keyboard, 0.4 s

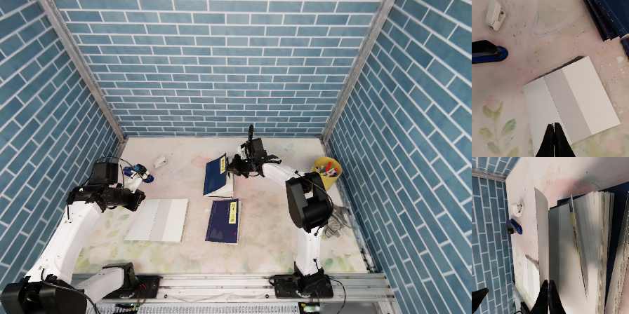R -30 767 569, -76 59 28, 61 79 -1, 3. L -341 714 397, 22 85 47, 91 0 -42, 0. Camera 887, 1 77 64, 100 -1 0

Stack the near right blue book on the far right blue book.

R> a1 s1 x3
